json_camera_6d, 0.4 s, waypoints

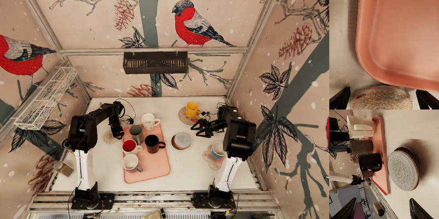R 181 132 870, -85 35 40, 53 56 64, 74. L -319 160 1000, -8 69 72, 45 67 -59, 92. Camera 877, -1 -65 -76
{"right": {"position": [0.181, 0.132, 0.870], "rotation": [-0.003, -0.749, 0.663, 0.530, 0.561, 0.636], "gripper": 0.074}, "left": {"position": [-0.319, 0.160, 1.000], "rotation": [0.889, -0.278, 0.365, 0.452, 0.671, -0.588], "gripper": 0.092}}

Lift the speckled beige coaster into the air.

{"right": {"position": [0.182, 0.120, 0.849], "rotation": [-0.007, -0.755, 0.656, 0.539, 0.550, 0.638], "gripper": 0.075}, "left": {"position": [-0.321, 0.160, 1.002], "rotation": [0.885, -0.284, 0.369, 0.459, 0.667, -0.587], "gripper": 0.093}}
